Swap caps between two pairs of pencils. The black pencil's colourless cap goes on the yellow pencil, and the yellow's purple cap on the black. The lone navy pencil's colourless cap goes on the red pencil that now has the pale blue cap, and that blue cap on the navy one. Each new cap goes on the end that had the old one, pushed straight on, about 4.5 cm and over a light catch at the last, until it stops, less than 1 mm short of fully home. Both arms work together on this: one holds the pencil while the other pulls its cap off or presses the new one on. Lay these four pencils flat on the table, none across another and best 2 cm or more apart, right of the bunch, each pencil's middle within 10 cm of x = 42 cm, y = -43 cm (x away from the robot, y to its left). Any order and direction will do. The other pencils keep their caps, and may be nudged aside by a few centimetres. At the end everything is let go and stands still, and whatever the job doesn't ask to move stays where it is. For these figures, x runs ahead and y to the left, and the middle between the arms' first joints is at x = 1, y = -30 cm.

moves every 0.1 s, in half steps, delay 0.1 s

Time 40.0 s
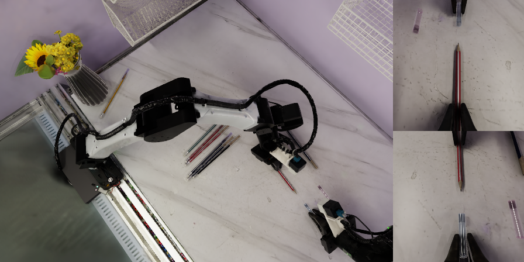C573 R585690250460572557583501556010 L563691281538572442417498444009

R500474503 L500470500498500499518
R500472503 L498440499
R499476502 L498442499
R502476507 L498428499
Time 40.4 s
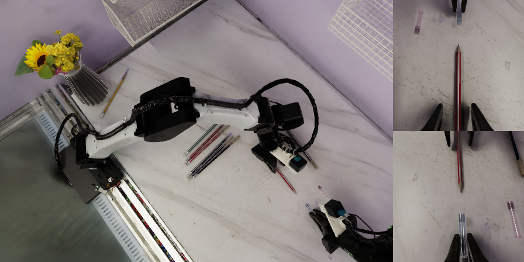C573 R585689250459572557583503556010 L563690282538572442417498444030

R507474511 L497420497
R513476518 L499418502
R517480524504500498492 L505414507499498494500
R517488529 L512428523501492493500
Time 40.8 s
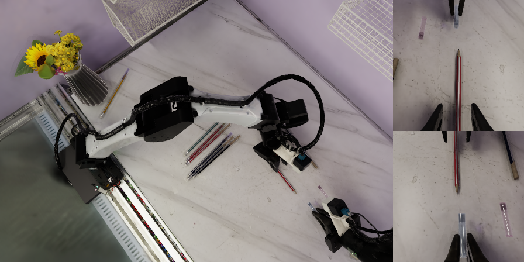C573 R587686251461572557583501556010 L564686282537572442417497444030

R513496531 L518444538499488494500
R508500532499498504492 L529462557501482496500
R503500531 L538478571501478496500
R501498524 L532500562500480500500
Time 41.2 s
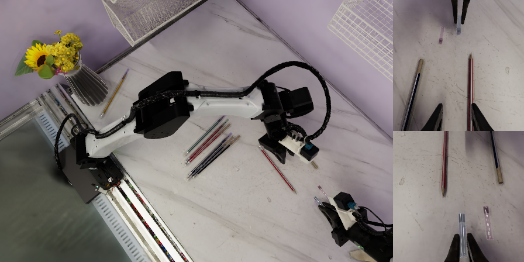C573 R591686255461572558582499557010 L568679289543571444421500439030

R497498516 L526526554498480506500
R494498511 L520534542498484509500
R494498511 L521526535498486506500
R494500511 L518514532500488503500
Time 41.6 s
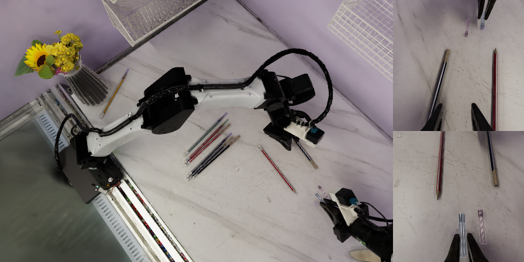C573 R592686257461572557582499557010 L573682298548571449427500432030

R494500511 L514508527499488502500
R494500511 L511506522499490502500
R492498509 L512506517499492502500
R494498508 L513508516500494500500
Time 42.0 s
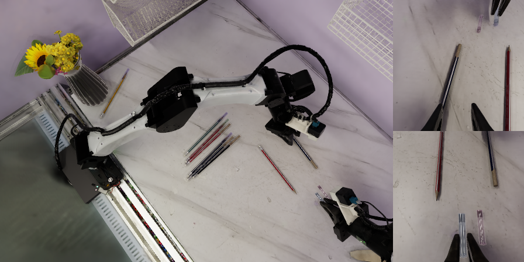C573 R592686257461572557582500557010 L575683302550571451431499428030

R494498508 L510508516500494500500
R494498508 L509508515500494503500
R494498508 L509508515499494502500
R495500506 L507506511
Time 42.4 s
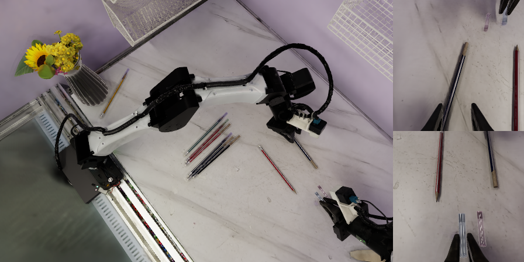C573 R592686258460572557582500557010 L577684304551571452432500426030

L501506506
L500504503
hold
hold
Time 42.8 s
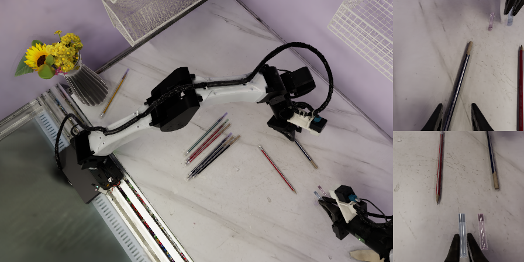C573 R591686258460572557582501557010 L577685306552571453433499426030

hold
L509510495
L516516493
L519522489
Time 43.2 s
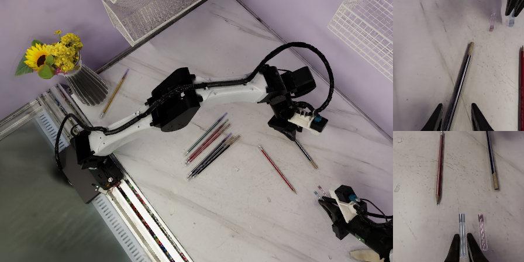C573 R591686258460571557583502556010 L578685306553571453434500425030

L515522484
L507520485
L503516487
L501514486
